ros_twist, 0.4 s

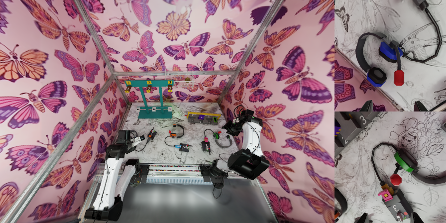R 253 -399 197, 32 13 -94, -64 -70 -31, 42. L 150 331 174, 47 16 -87, -76 -43 -49, 42. Camera -107 35 872, 63 3 -78, 2 -100 -2

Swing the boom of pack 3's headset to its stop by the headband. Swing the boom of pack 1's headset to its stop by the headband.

right_twist: {linear: {x: 0.000, y: -0.019, z: -0.017}, angular: {x: 0.09, y: 0.01, z: -0.10}}
right_gripper: {position: 0.042}
left_twist: {linear: {x: -0.019, y: 0.011, z: -0.021}, angular: {x: 0.12, y: 0.05, z: -0.13}}
left_gripper: {position: 0.042}
